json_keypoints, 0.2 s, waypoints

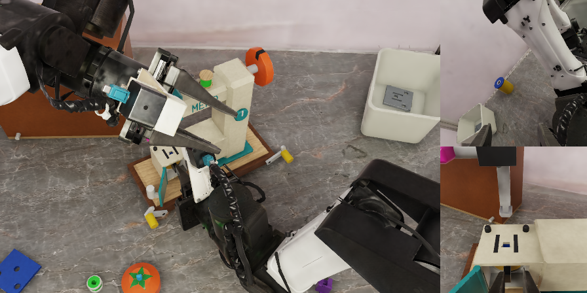R 357 28 85, 85 48 -21, 49 -87 -1, 16. L 261 -15 320, -29 -91 -30, -64 41 -65, 38. Camera -29 0 681, 59 -4 -81, -2 -100 4
{"right": {"points": [255.2, -29.5, 110.1, 348.7, 43.9, 85.6, 366.3, 12.5, 85.4]}, "left": {"points": [295.5, 94.2, 355.2, 242.1, -3.1, 301.1, 279.3, -27.1, 338.5]}}

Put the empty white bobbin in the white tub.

{"right": {"points": [245.4, -30.6, 103.7, 338.3, 42.9, 77.4, 356.2, 11.4, 77.2]}, "left": {"points": [295.3, 94.1, 355.2, 241.8, -3.0, 300.9, 279.2, -27.2, 338.5]}}
